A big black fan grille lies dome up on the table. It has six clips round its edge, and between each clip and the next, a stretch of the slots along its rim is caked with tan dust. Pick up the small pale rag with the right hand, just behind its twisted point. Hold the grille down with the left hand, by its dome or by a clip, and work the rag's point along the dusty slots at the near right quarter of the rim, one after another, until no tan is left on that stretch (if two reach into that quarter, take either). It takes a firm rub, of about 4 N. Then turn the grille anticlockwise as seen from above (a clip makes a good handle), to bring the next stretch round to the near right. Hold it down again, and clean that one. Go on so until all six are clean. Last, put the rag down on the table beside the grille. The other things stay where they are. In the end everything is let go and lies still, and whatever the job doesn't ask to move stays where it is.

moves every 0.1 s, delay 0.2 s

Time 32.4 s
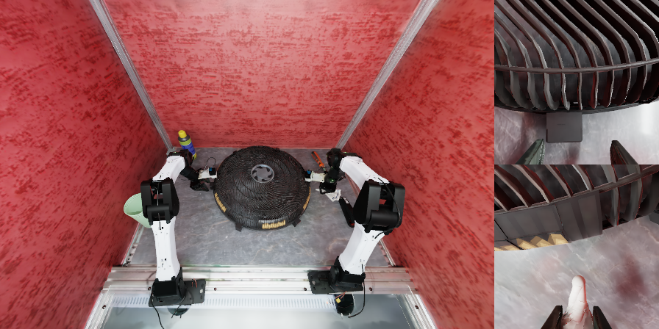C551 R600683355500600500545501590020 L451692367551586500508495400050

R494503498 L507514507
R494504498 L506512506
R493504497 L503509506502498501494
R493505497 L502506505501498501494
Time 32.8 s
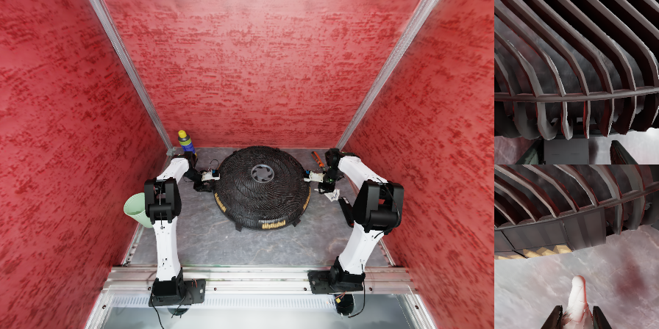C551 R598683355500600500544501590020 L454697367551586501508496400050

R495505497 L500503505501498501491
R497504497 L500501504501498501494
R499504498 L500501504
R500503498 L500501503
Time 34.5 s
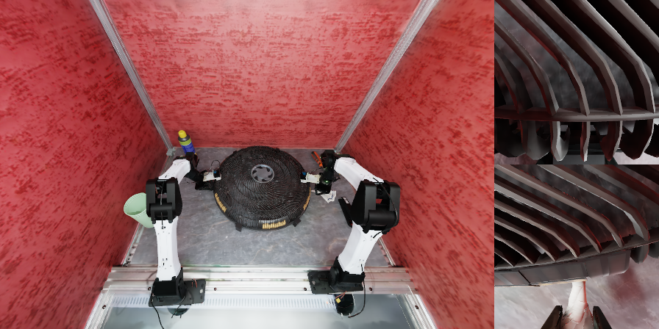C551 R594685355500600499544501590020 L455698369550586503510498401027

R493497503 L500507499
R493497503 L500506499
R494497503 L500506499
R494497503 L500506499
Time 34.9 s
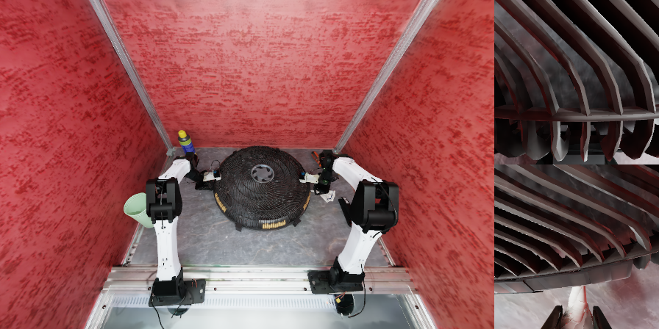C551 R594685355501600499545501589020 L455698369550586503510498401027

R494496503 L500506499
R494497503 L500506499
R494497503 L500506499
R494497503 L500506499
R494498503 L500505499
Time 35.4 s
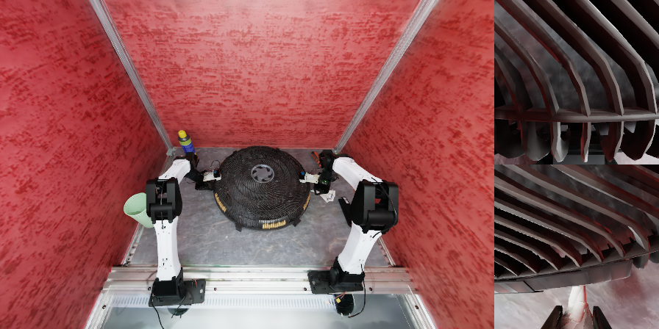C551 R594685355502600499545501589020 L455699369550586503510498401027

R495499503 L500505499
R495500503 L500505499
R495501503 L500505499
R495501503 L500505499
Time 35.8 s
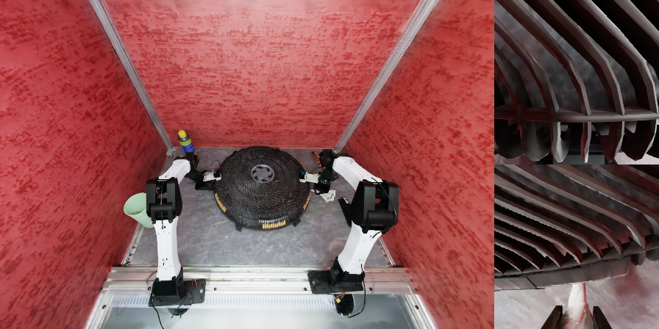C551 R594684355502600498545501589020 L455699369550586503510498401027

R495501503 L500505499
R494499501 L500505499
R493498500 L500505499
R492502496 L500505499
R491505491 L500505499
R499503479 L500505499
R507501467 L500505499
R496500469498499502490 L500505499
R486498480 L500505499
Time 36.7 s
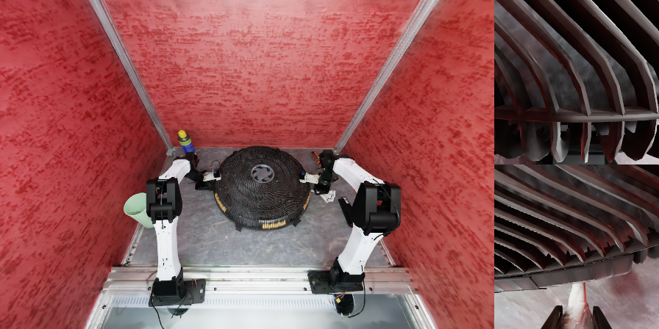C551 R593684352501600502546498589020 L455699369550586503510498401027

R488504486497500500490 L500505499
R490510484496500500490 L500505499
R496508471496499502490 L500505499
R503506458496499503490 L500505499
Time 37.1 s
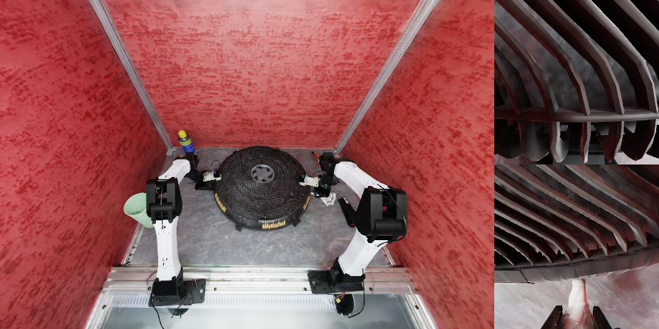C551 R592683350503600503546496589020 L455699369550586503510498401027

R492505463495499503490 L500505499
R484502478495499501490 L500505498
R487506488496500499490 L500505499
R489511487496500500490 L500505499
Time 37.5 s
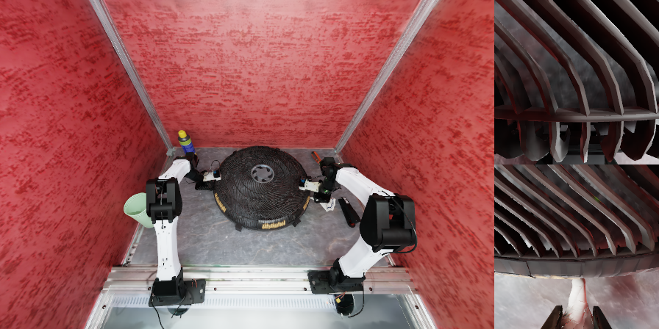C551 R589683343500600503545497589020 L455699369550586503510498401027

R495509474496500502490 L500505499
R500507460496499503490 L500505499
R489506465496499504490 L500505499
R483502482497499501490 L500505498
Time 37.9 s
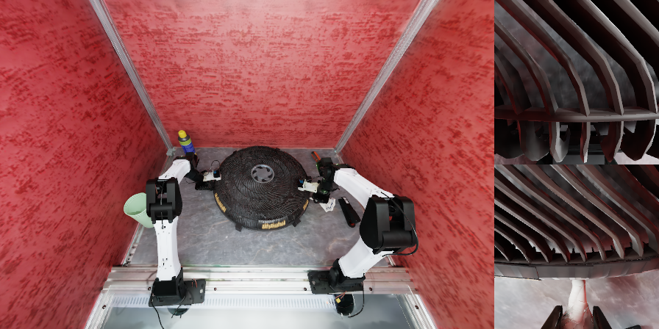C551 R587683339501600503546497589020 L454699369550586504510498400027

R488506492497500498490 L500505499
R491511492 L500505499
R495510479498501502490 L500505498
R499508465498500503490 L500505499
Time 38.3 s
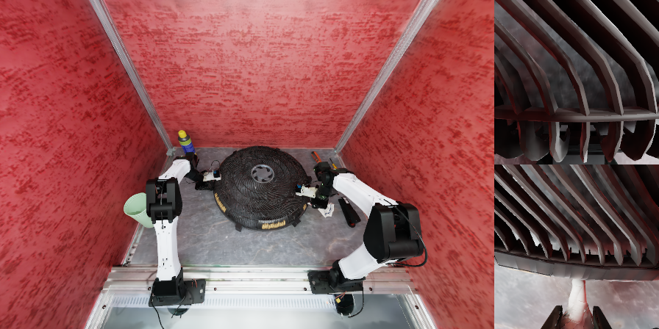C551 R585682335503600502545497589020 L454699369550586504510498400027

R488506471497500504490 L500505498
R484501489 L500505498
R491506498498502498490 L500505498
R494511499499503498490 L500505498
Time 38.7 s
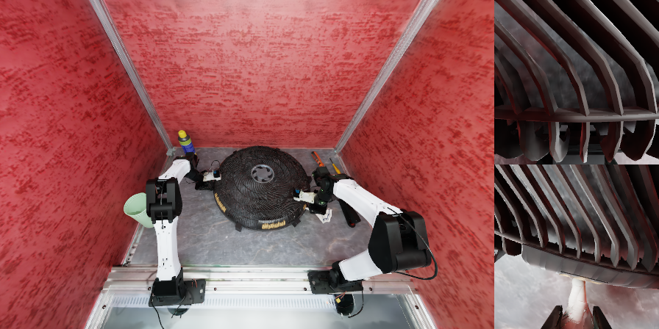C551 R579683328499600500543500590020 L454699369550586504510498400027

R494509495 L500505498
R491505491 L500505498
R492507488 L500505498
R493508487 L500505498
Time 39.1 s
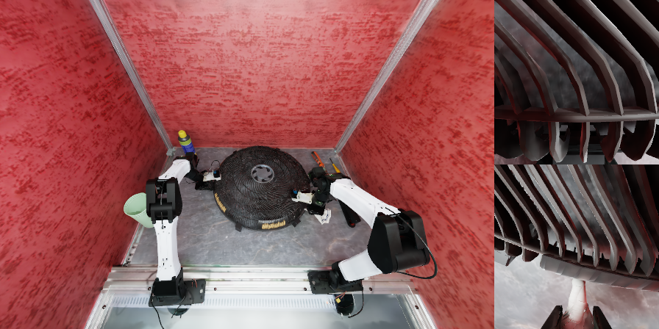C551 R578682327502600499545500589020 L454699369550586504510498400027

R507504482500500503490 L500505498
R519500476499499503490 L501505498
R521500477 L501505498
R536495485 L500505498
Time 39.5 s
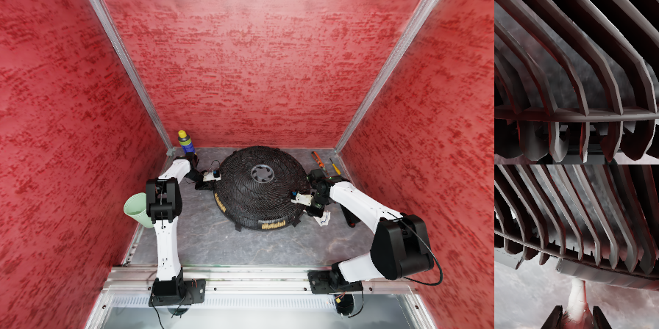C551 R576682324498600501544500590020 L454699369550586504510499400027

R544494489497501495490 L501505498
R547494489496501494490 L501505498
R539494490496500493490 L501505498
R532493495497499494490 L500505498
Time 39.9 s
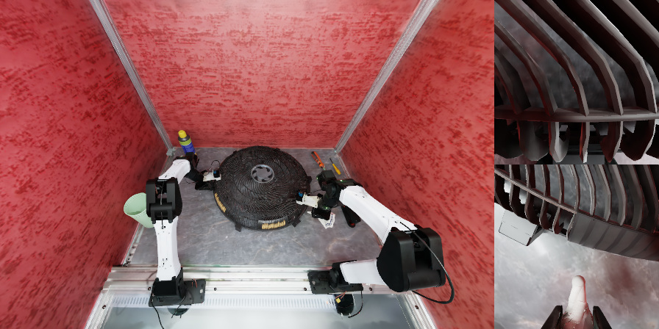C551 R583679322494600502546501589020 L454699369550586504510499400027

R530494497497499494490 L500505498
R531496498497500494490 L501505498
R529499496496500493490 L501505498
R526502495495500493490 L501505498
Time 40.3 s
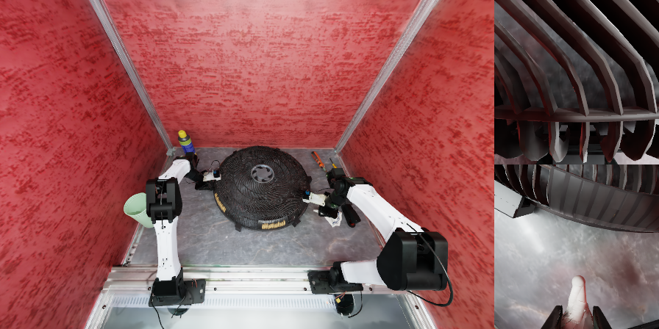C551 R588676324494600505544498590020 L454699369550586504510499400027

R525504494494501493490 L501505498
R526504494494502493490 L501505498
R527504494494502493490 L501505498
R525504493494502494490 L501505498
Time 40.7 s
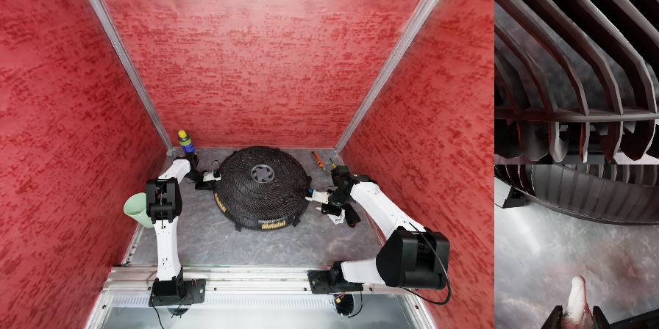C551 R590674326494600505543498590020 L454699369550586504510499400027

R523505492494502494490 L501505498
R520506490494502494490 L501505498
R519506489494502494490 L501505498
R518506489494502494490 L501505498
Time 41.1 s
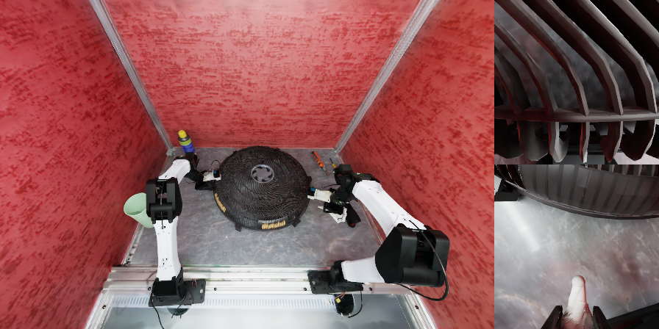C551 R592674327494600505543498590020 L454699369550586504510499400027

R518506490494502494490 L501505498
R516506491495502494490 L501505498
R512505493496501494490 L501505498
R508503495497500496490 L501505498
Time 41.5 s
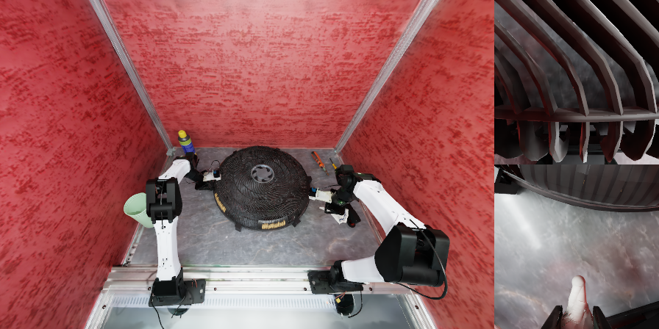C551 R595675325496600502545500590020 L454699369550586504510499400027

R504503496498500498490 L501505498
R502502497 L501505498
R500502498 L501505498
R500502498 L501505498
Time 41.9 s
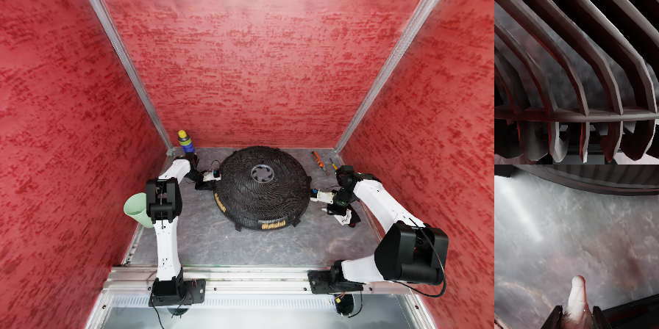C551 R597675324500600500545500590020 L454699369550586504510499400027

R499501498 L501505498
L501505498
L500505498
L501505498
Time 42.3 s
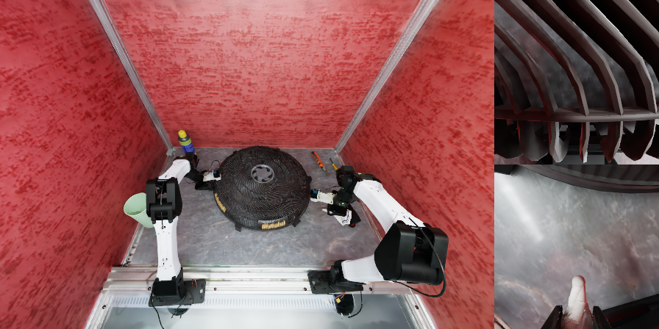C551 R597675324500600500545500590020 L454699369550586504510499400027

L498499500498494500490
L495492501496488500490
L493493497495482501490
L490495492494475501490
L491495484493472501490
L492496478493472501490
L491497472493471502490
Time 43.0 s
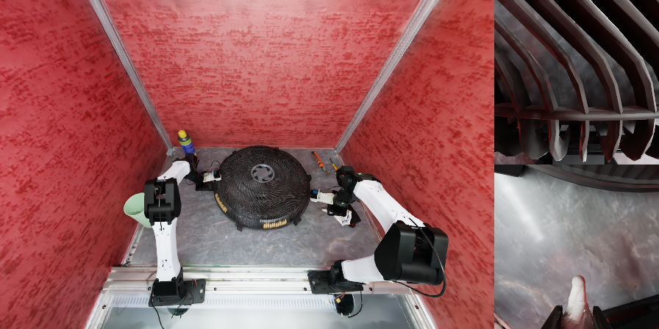C551 R597676324500600499545501590020 L455699367550586508517499401027

L491497466493469502490
L493498461493467502490
L495498458493466502490
L498498457493464502490
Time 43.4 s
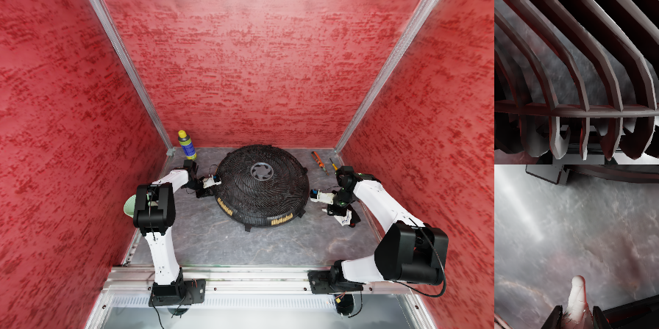C551 R597676324499600500545501590020 L456699357549586517534500406027

L500499457493462502490
L497498470493468502490
L498499471494467502490
L500499470494464502490
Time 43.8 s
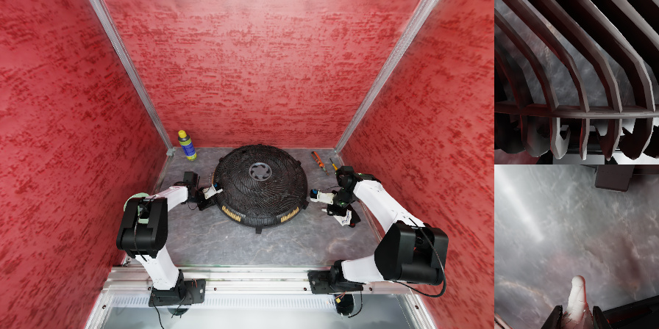C551 R597676324499600500545501590020 L460698344544586526553499415027

L496499473494466502490
L499499473495464502490
L501499473496462502490
L497498477496464502490
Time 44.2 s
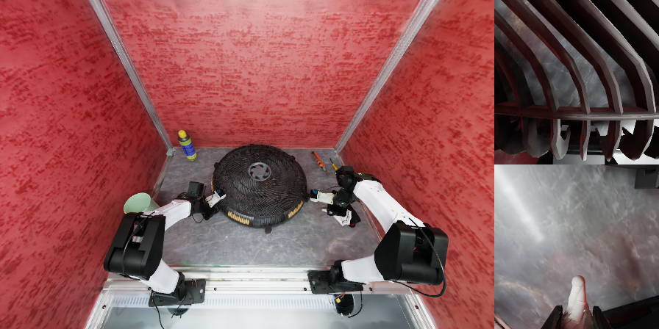C551 R597676324499600500545501590020 L465699336539586533566499424027

L499498478497462501490
L502497479498461501490
L507496477499457500490
L508496479500456500490
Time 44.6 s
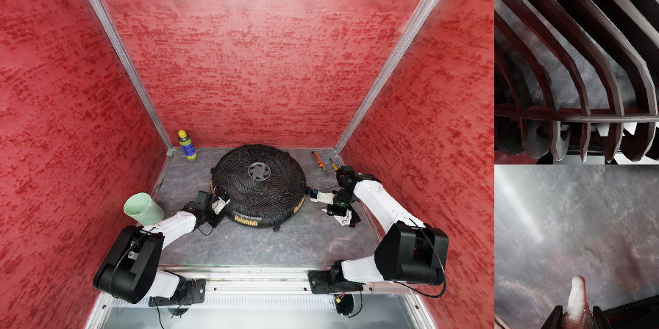C551 R597675324499600500545501590020 L473699327532586539578499438027

L507496484500457500490
L504495489501458499490
L500495493502460499490
L499494497502462499490
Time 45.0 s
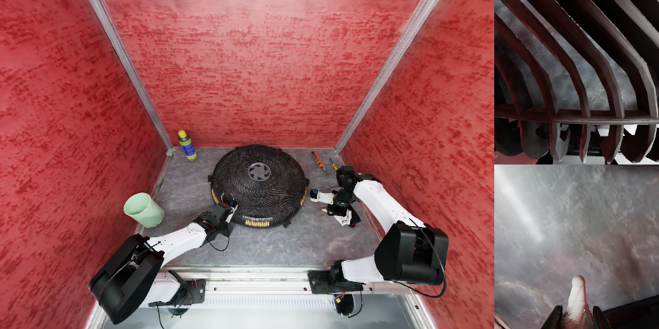C551 R597675324499600500545501590020 L484699318523587544589499455027

L495494501502466499490
L491494503502469499490
L488494503501481499490
L489495502501491500490
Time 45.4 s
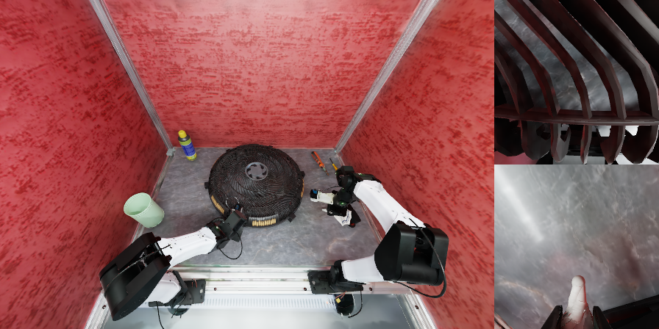C551 R597675324499600500545501590020 L490699314515587547595499470027

L491496501500500501490
L495496498499507501490
L495496498499506501524
L494496498499505501524
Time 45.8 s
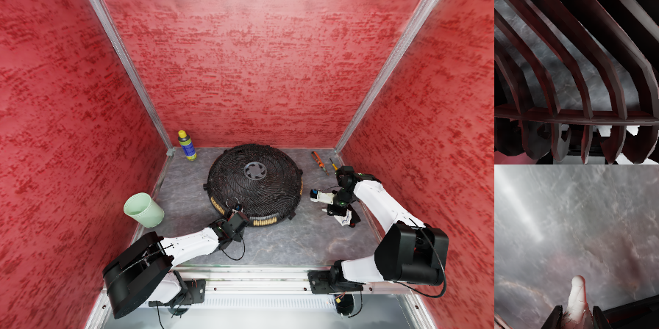C551 R597675324499600500545501590020 L490699314515587547596499471027

L494495499501504501518
L493495501
L493495501
L493495501
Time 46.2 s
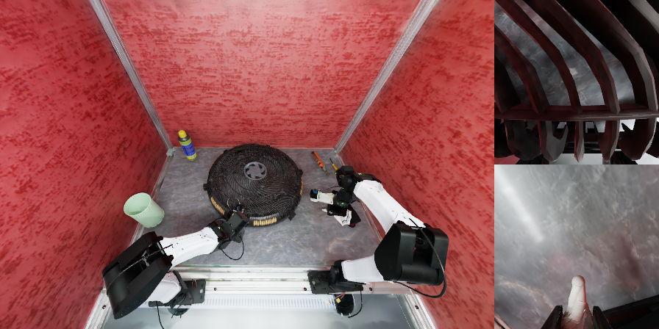C551 R597675324499600500545501590020 L490699313516588545594499467050

L492487496
L490479491
L488464484
L489449481
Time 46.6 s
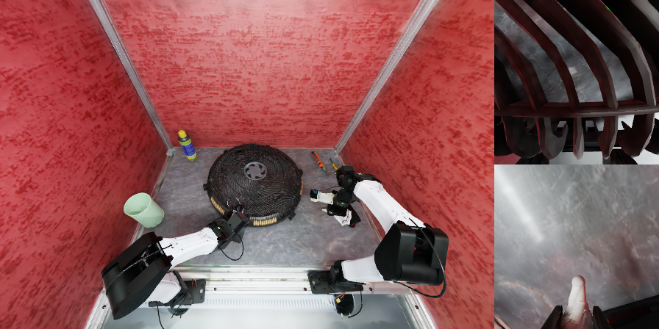C551 R597675324499600500545501590020 L489699312515589543594500466050

L494455488504499498500
L497467497504498498500
L498479505504498499500
L499482508505498498500
